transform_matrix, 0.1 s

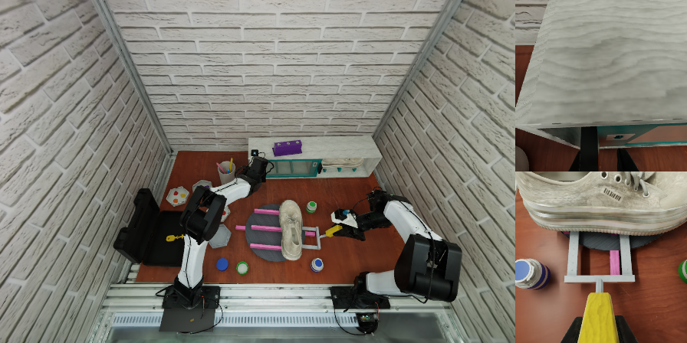R 208 -238 112, 3 70 -72, 100 -9 -4, 22. L 518 80 100, 82 0 -57, 0 -100 -1, 24. Camera -117 65 879, 63 0 -78, 0 -100 0
right matrix: 0.087 0.996 0.033 0.208 0.713 -0.086 0.695 -0.238 0.695 -0.037 -0.718 0.112; gripper: 0.022
left matrix: 0.574 -0.002 0.819 0.518 -0.010 -1.000 0.005 0.080 0.819 -0.011 -0.574 0.100; gripper: 0.024

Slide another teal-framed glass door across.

right matrix: 0.058 0.997 0.053 0.229 0.719 -0.079 0.691 -0.222 0.693 -0.002 -0.721 0.114; gripper: 0.000
left matrix: 0.526 -0.116 0.843 0.519 -0.050 -0.993 -0.105 0.029 0.849 0.013 -0.528 0.102
